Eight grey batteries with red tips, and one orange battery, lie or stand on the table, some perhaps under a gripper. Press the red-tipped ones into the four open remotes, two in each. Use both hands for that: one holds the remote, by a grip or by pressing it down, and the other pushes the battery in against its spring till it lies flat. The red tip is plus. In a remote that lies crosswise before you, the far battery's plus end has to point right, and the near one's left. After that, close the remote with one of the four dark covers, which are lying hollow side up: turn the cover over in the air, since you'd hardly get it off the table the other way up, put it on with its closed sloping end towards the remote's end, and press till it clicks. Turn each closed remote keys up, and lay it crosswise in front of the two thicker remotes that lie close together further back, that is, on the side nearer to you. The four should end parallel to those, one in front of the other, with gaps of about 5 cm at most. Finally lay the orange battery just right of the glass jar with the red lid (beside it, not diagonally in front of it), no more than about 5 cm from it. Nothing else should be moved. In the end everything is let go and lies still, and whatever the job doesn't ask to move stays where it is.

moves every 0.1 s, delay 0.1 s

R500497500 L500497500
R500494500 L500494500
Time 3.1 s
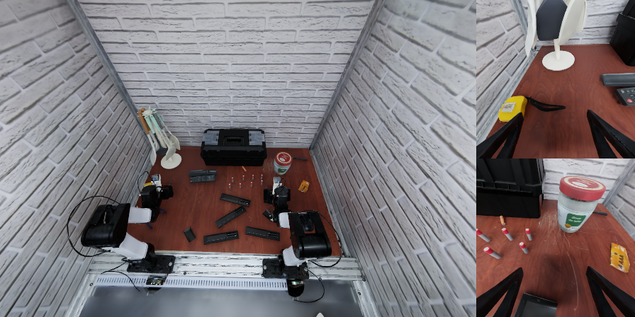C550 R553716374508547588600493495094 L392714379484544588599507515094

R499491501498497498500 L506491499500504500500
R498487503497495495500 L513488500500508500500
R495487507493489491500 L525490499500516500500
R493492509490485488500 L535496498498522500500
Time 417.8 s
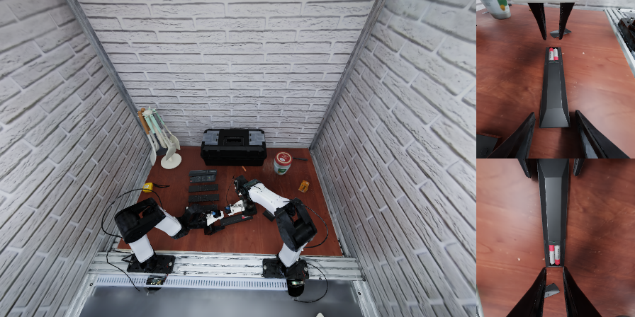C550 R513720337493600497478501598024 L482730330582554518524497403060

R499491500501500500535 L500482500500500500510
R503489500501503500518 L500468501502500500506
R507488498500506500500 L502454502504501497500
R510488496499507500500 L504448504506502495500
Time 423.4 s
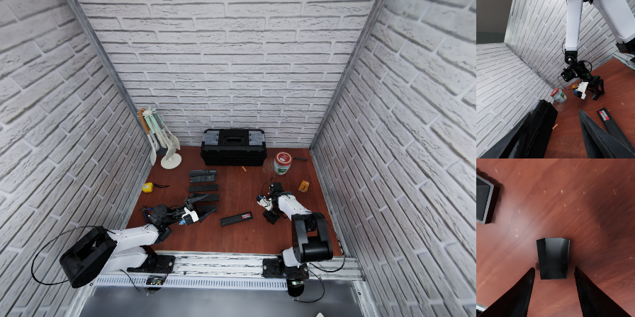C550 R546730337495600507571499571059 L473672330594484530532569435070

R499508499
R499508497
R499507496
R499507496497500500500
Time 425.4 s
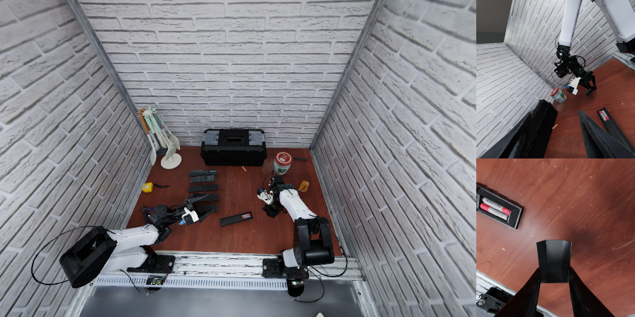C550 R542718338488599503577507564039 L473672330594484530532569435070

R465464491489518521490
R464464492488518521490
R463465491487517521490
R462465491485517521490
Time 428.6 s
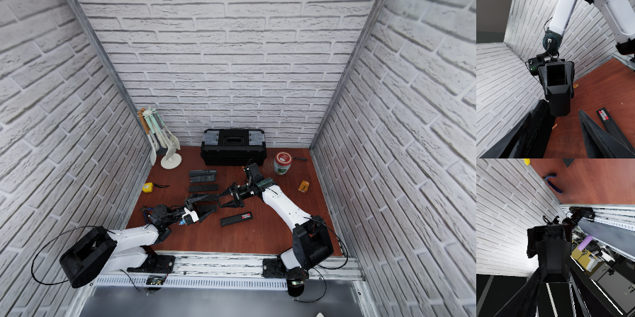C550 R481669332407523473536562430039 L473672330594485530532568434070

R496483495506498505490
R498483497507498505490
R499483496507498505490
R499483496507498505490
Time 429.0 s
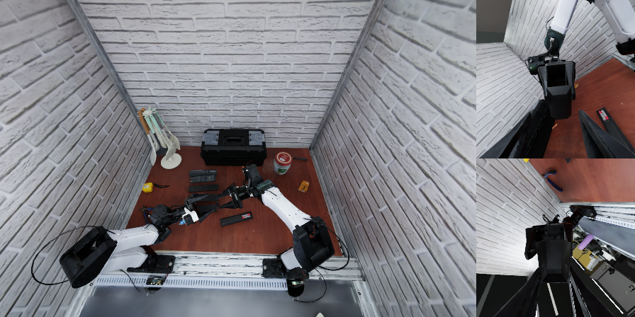C550 R480669331407522472536562430039 L473672330594485530532568434070

R499484496507498505490
R499485496506498504490
R499488497504498503490
R499491498502499502490
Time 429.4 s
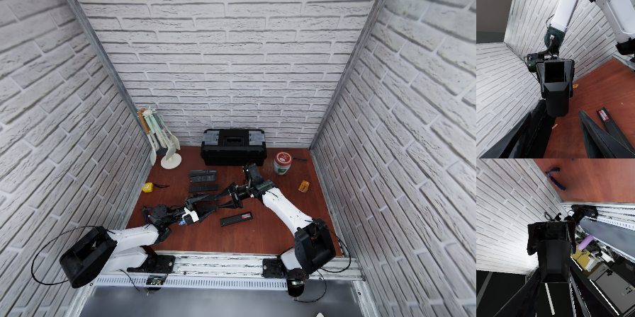C550 R479667331406521472535565432039 L473672330594485530532568434070

R499494499
R500497499
hold
hold
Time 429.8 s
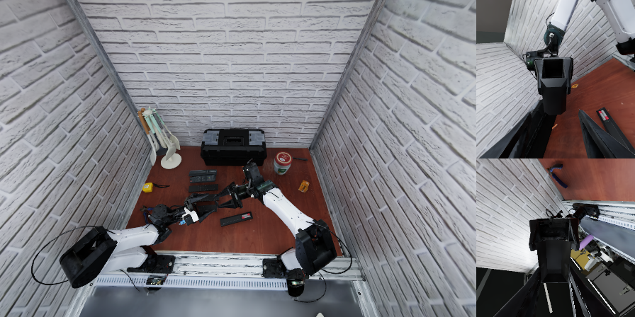C550 R479665330406520472534567434039 L473672330594485530532568434070

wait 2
L506499503
L510498504
L513497505499500499500
L514493507
L512491508
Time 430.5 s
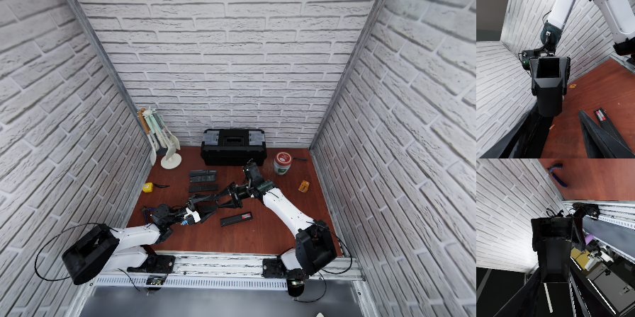C550 R479665330406520472534567434039 L475673330595486528530568432070

L511490509501498498500
L509490508501498497500
L509490507502498498500
L509491507501498498500
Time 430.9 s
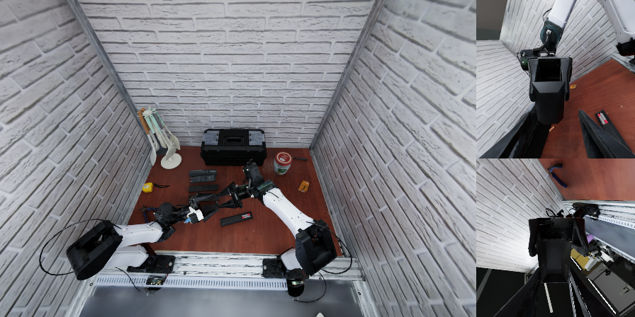C550 R479665330406520472534566434039 L478673331595486529530567432070

L508491506502498498500
L506493506
L504495505
L503494505
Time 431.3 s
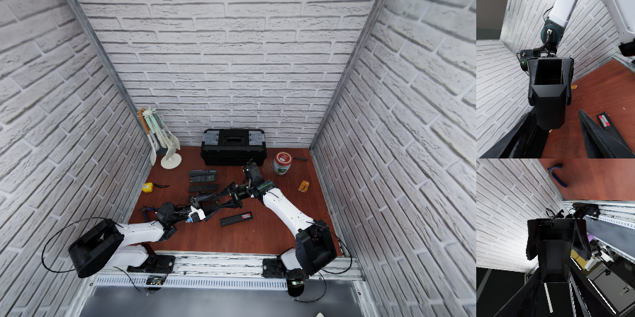C550 R479665330406520472534567434039 L479672332595486529531567432070

L503493504502499499460
L503494503502499499460
L502495502502500499478
L502498499501501500491
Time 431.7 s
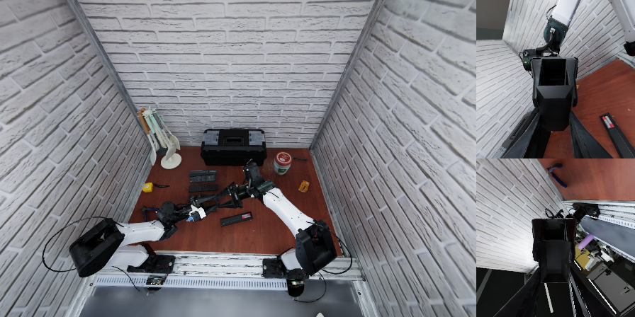C550 R479665330406520472534566433039 L479671333594485531533567433039

L502498499501501500491
L502498499501501500491
L502498499
L501498499
L501498499
L501498499
L501498499
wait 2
R499500500501499500527
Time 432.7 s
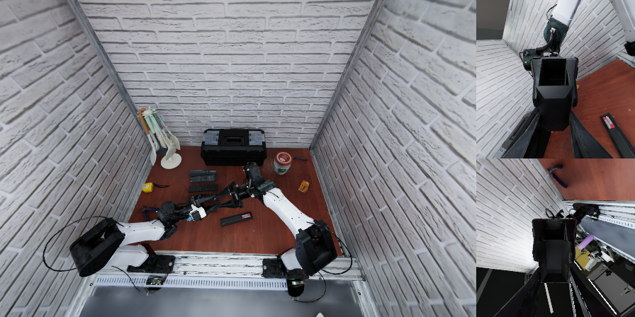C550 R480665330406520472534566433039 L480671333594485531533567433039

R499500500501499500527
R499501500500500500518
R500502501 L496506502
R501503501 L496507502
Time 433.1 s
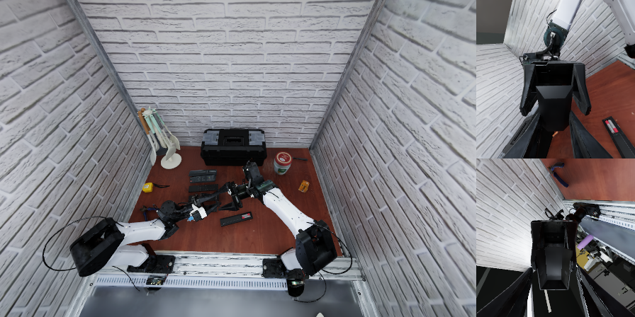C550 R479664330406520472534568435065 L481669333594483529533568434039

R501504501 L496507501
R509502503498500499494 L489509497
R517501505498500499494 L482509495
R528499507502501499500 L477511493497499503490
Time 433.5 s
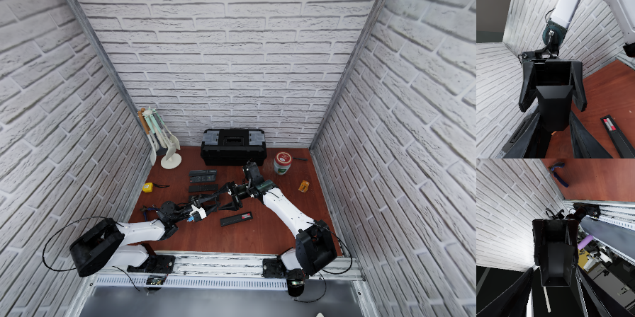C550 R480664330406520472534568435061 L479671332594485530532568434039

R536499509506502499500 L478510491495499505490
R536503504513503497500 L491518494490497511490
R533508499517503495500 L503527498485496516490
R530511496521503493500 L511537503481494521490
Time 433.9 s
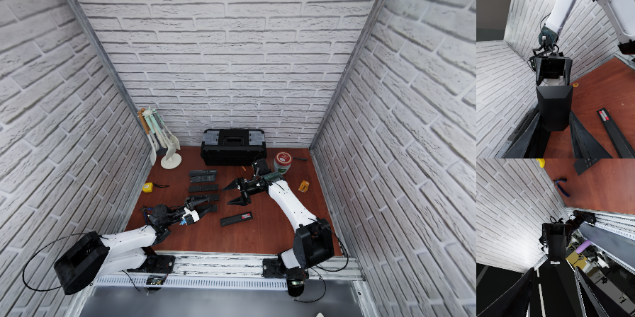C550 R489663335405524478532573440060 L473671330594488532531567433039

R531510498525504491500 L515539507479492524490
R532510499527504490500 L513536509480490524490
R532514500527504488500 L511536509481489525490
R531517501526503487500 L509536508481488525490
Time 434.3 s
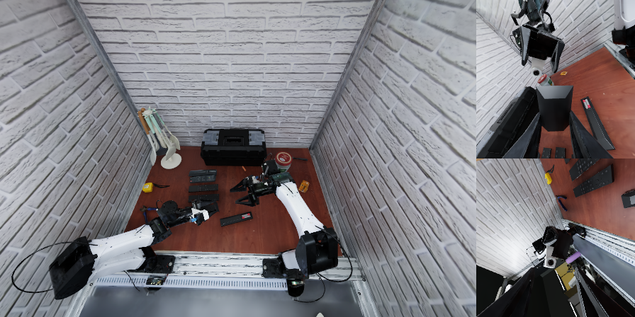C550 R498664336406533490534584458060 L479679330593513536522560423039

R531518501525503486500 L508537508481489525490
R532517502525502485500 L507537507481488525490
R532517502525502484500 L506536507481488524490
R532516502525501483500 L507533504481489523490
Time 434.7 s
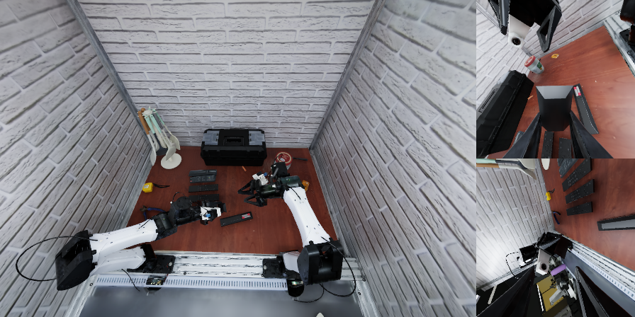C550 R507667337410544504542588479060 L484687332583540539515551415039

R532517502524500483500 L506531504481489523490
R532516502524500482500 L506530503481489523490
R532517502523500481500 L505530502482488523490
R532517502523499480500 L505530501482488522490
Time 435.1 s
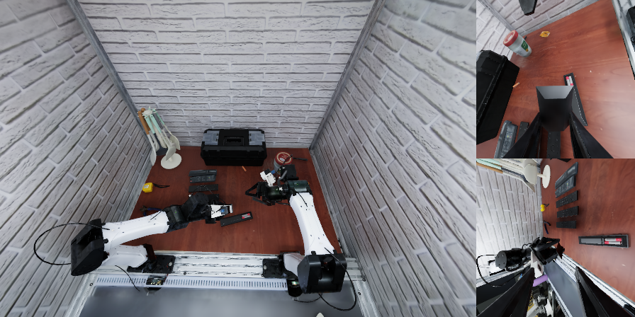C550 R516670339419555520556583503060 L489696333567565536512537408039

R532515503523499480500 L504530500482489523490
R533515505522498479500 L503529500482489523490
R533515505522498478500 L503528499482489523490
R533515506521498477500 L502528497482489523490
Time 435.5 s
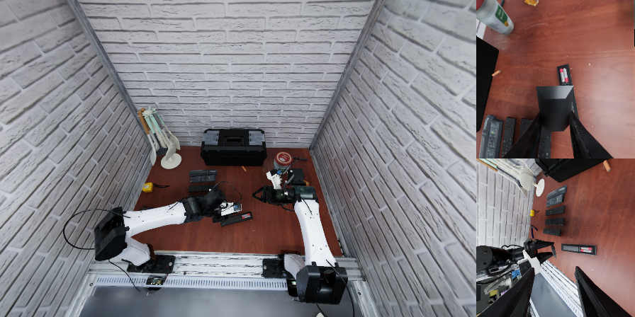C550 R524673340428561531568571518060 L493703335551581529513526404040

R533515506521497476500 L501529495481489523490
R533514506520497475500 L500528494481490524490
R534513507520497475500 L499528493481490524490
R534513507519497474500 L499528492482490525490
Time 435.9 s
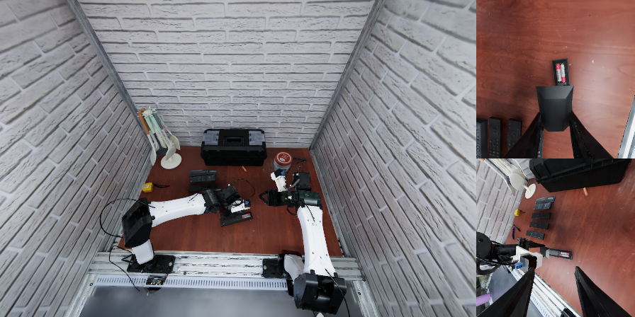C550 R532676341440567543580551532060 L499710336532593518518513402040

R534513507518497475500 L497527491482491524490
R525510505513498480500 L493521490486493519490
R522509505510498483500 L492518489489494515490
R519507504508499485500 L493514489491496511490
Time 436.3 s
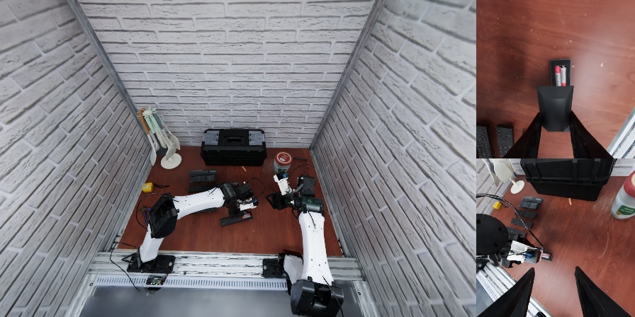C550 R540679342452570553587528541060 L502718338514599508523504403040

R519507504507499486500 L498513491493497509490
R517507502506500488500 L500514492494498507490
R515506502506500489500 L500513492494498506490
R512506501504500491500 L499510493495498505490
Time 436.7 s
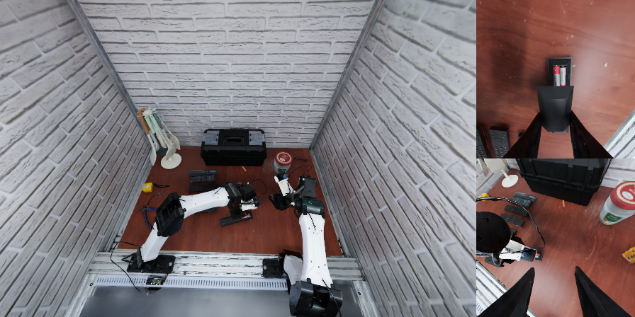C550 R543680344459571557588515544060 L503721337509600504525502403040

R512505501504500492500 L500509494496498504490
R513505501504501492500 L501509494496498504490
R513506501504501491500 L502510494496499504490
R511505500503501493500 L501509494496499504490
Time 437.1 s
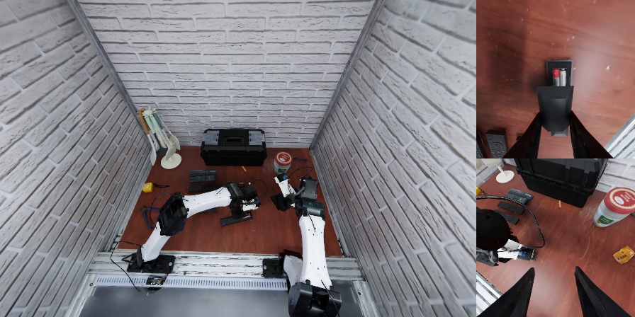C550 R546681344463571560589508546060 L504722338508600503526501403040

R508504501501501495500 L498508493496499504490
R507504500500501497500 L496506493497499504490
R506504500500502497500 L496505493497499503490
R505504500 L496505493497499503490
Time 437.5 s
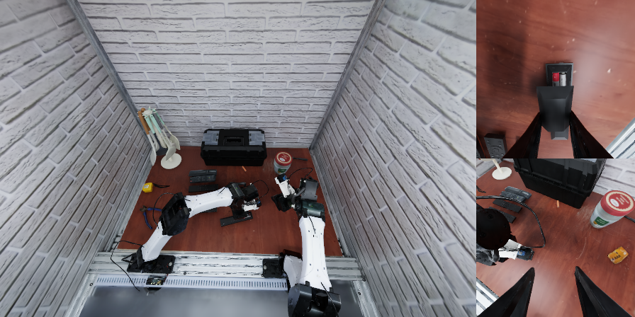C550 R547681344465571561588503547060 L505723338507600503525501403040

R505504500 L496505493497499503490
R504503499 L496505494497499503490
R503502499 L497504495498499503490
L498502498
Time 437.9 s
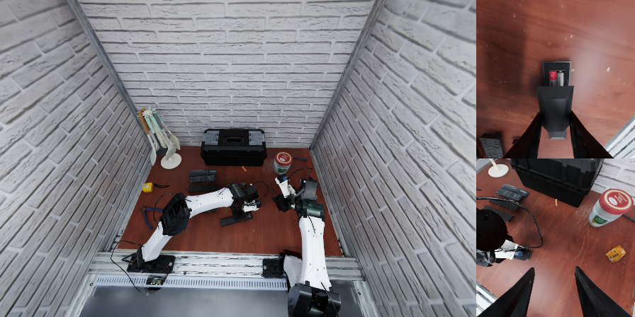C550 R548682344467572561589502545060 L504725336505600500526499403040

hold
L501498501
L501498501
hold
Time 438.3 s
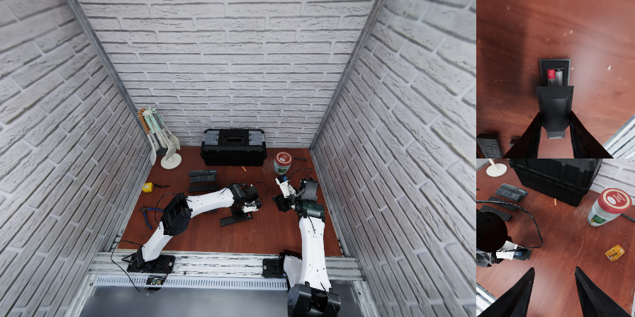C550 R548682344468572561589502545060 L504725336504600500527499404040

hold
hold
L506503502
L512505503
L517508503
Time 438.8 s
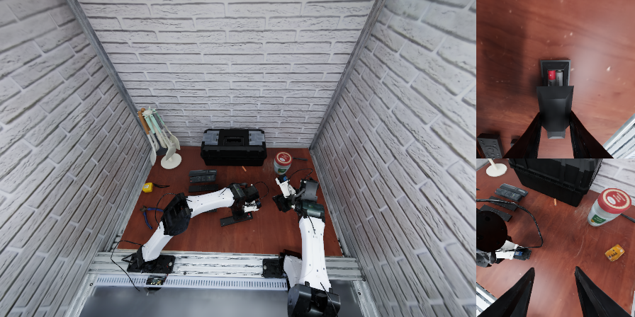C550 R548682344468572562589501545060 L505724337505600500527499404040

L517509502
L509508500
L503506500
L498503499
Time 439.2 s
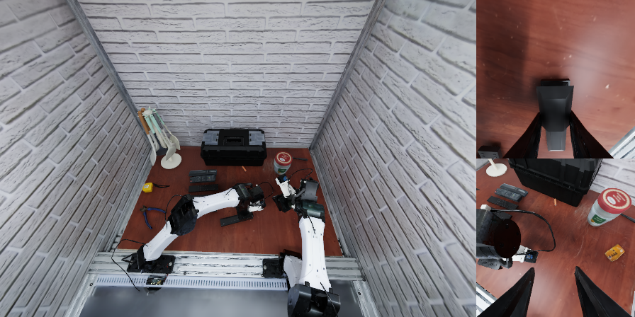C550 R548682344468572562589501545060 L511727338505600501526499404040

L498502500
L499502500
L499502500
L499504500
L499507500
L499507500
L499506500
L499508500
L499509500
L499511500
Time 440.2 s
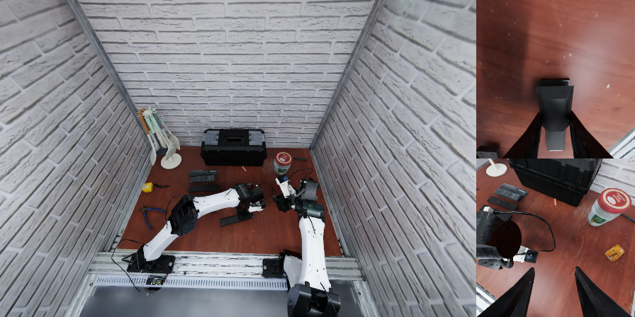C550 R548682344468572562589501545059 L511727337505600500527499404040

L499512500
L498512500
L498511500
L498509499
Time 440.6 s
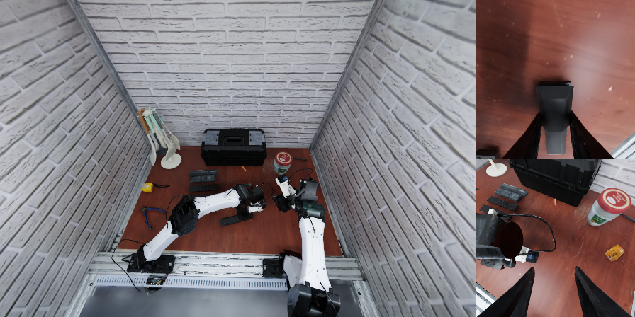C550 R548682344468572562589501545059 L511728337505600500527499404040

L498508499
L498507499500500501517
L498507499500500501517
L498507500500500501513
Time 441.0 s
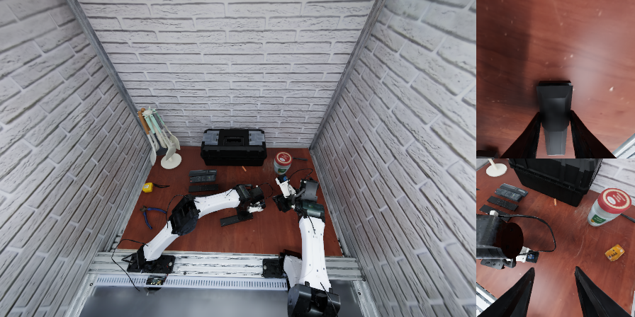C550 R548682344468572562589501545059 L511729337505600500527499404049

L498506500
L498504500
hold
L500498501
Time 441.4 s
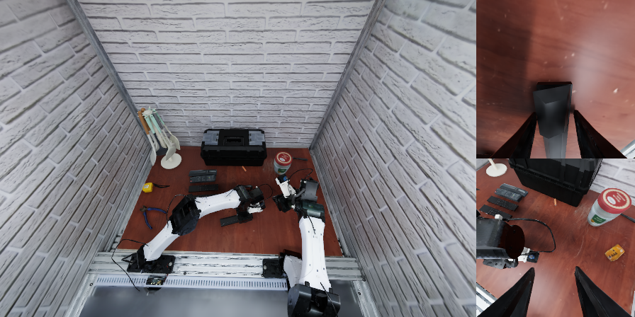C550 R548682344468572562589501545059 L510731337504600500527499404056

L500495501
L500486501
L501477501
R497502499499497499460 L499463501500500498500
R494504499499495498460 L498451502501500495500
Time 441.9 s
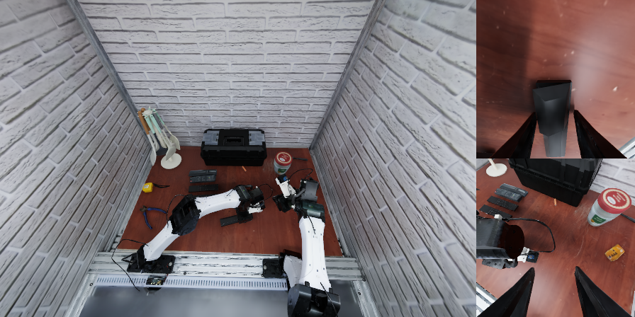C550 R548682344468572562589501545050 L510729337504600500527499404056

R494505499498494497467 L495453500501500495500
R488511498496489494487 L488448501502502488500
R482517496494484491494 L484446501502503480500
R478521495493480488500 L479451502503504474500
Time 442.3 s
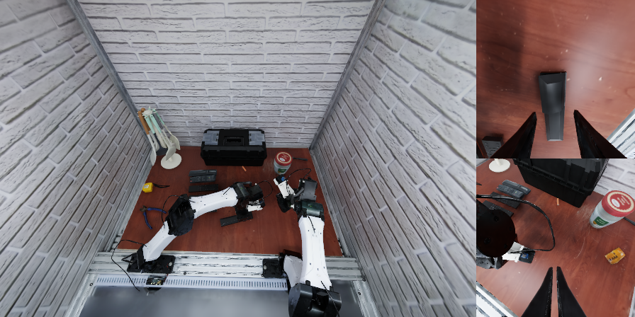C550 R546683344466573559586499551006 L508722336506600500526498404056

R479522494493479486500 L486453509505504468500
R481522494493478485500 L493458512507505465500
R482522494493478485500 L497460511507507464500
R482520494494478484500 L498459510508508464500
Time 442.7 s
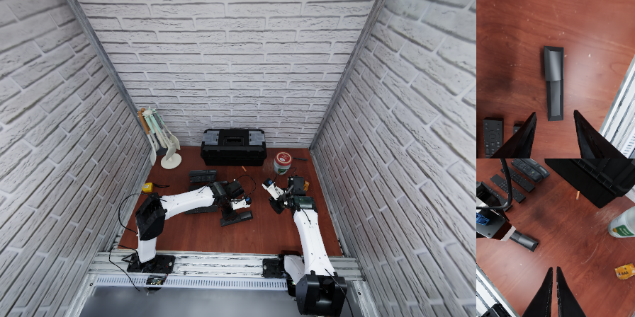C550 R538690342462581545571494570006 L495713335527596500525493404056

R482518495495478484500 L498457510508508463500
R482516496495478484500 L497455509509508463500
R483516497495479484500 L496454509509508463500
R483517497495478484500 L495453508509509463500
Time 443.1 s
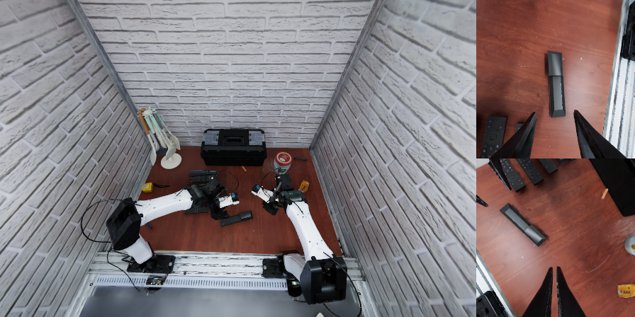C550 R531697340464588531552491585006 L488707336552585502521489403056

R484517496495478484500 L494452507510509463500
R484517496495478484500 L493452505511509464500
R484517496495478484500 L492451504511509464500
R483518495494478484500 L491450503512510464500
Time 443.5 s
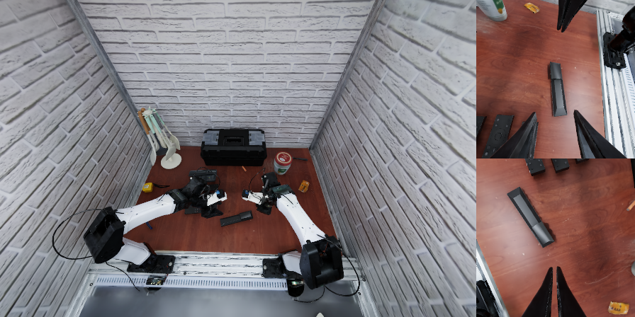C550 R525703339470593519529490595006 L481701337574567503517486402056

R484518495494478484500 L489450503512510464500
R484518495494478483500 L487450501513510464500
R485518494494477483500 L486449500513510464500
R485518494494478483500 L484448499513510464500
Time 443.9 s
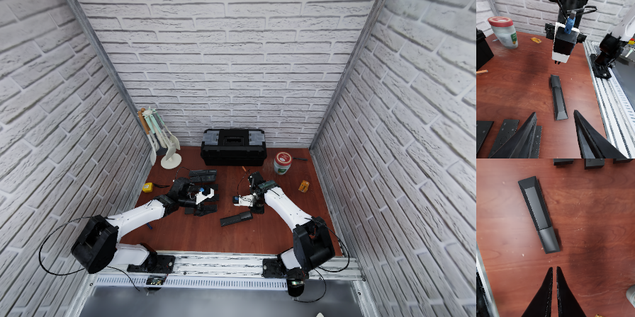C550 R518709339479597509505492600006 L474695339590544504511486402056

R488518494494479484500 L485448498513510466500
R494513494495484487500 L489453497513509473500
R499512495496489490500 L493458495513508479500
R502512495497492492500 L495465496511507484500
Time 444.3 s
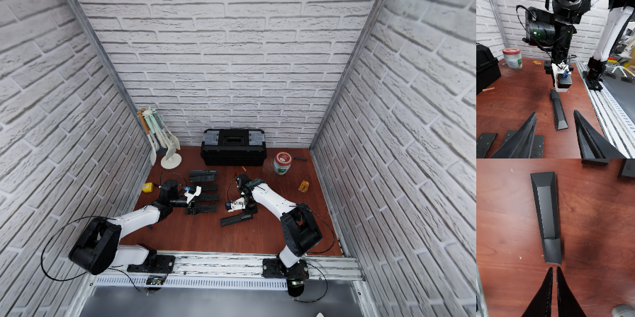C550 R512715338489599502485497599006 L469687339598518502505488401056

R501513495497494493500 L494473497509505487500
R500512496497495493500 L495478498508504490500
R501512496498496494500 L496481498508503493500
R502512496498497495500 L497483498507502495500
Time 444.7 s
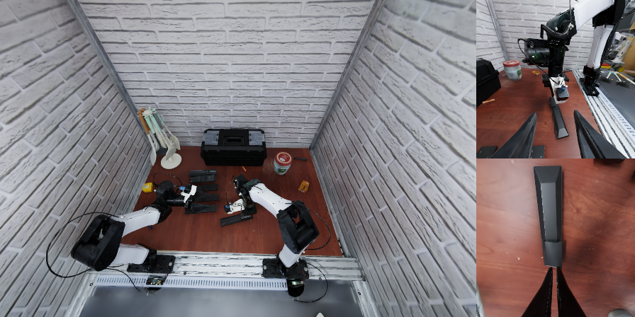C550 R512717338492600500480498598006 L467683339600508500500491400056

R503510496498498496500 L497487498506502496500
R504512494497498495500 L497489499505501497500
R505514493497498495500 L497490499505501497500
R505514493497498495500 L498492499505501498500
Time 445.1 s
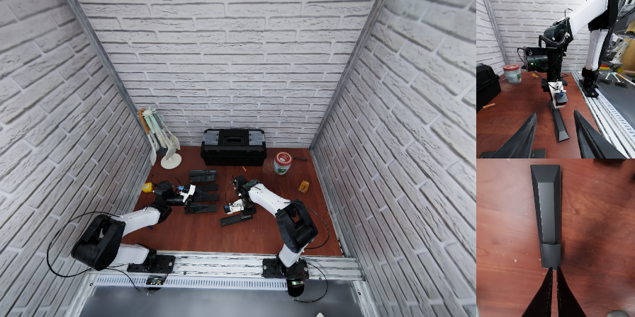C550 R511719339492600502479497598006 L467681338600505499499494400056

R505512493497499495500 L499494499504501499500
R504508494497499495500 L500496499
R504507494497499495500 L500497500
R505507493496499495500 L500498500
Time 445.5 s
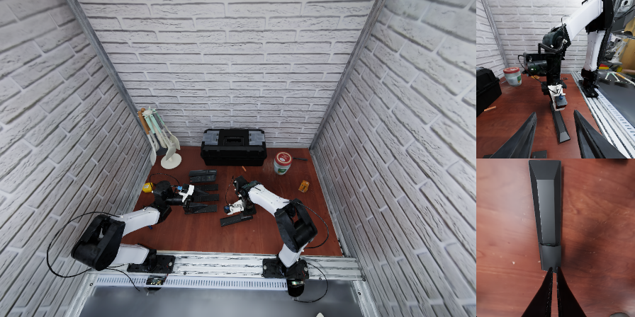C550 R511720339492600502479497598006 L467680338600504498498496400056

R504507493496499495500
R504505493497499496500
R504502494498499497500
R503500496
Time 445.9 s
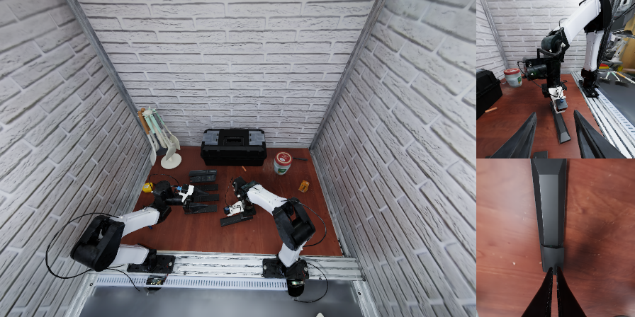C550 R512722338495600500478499598006 L467679338600504498498498400056

R503500497
R501499498
hold
hold
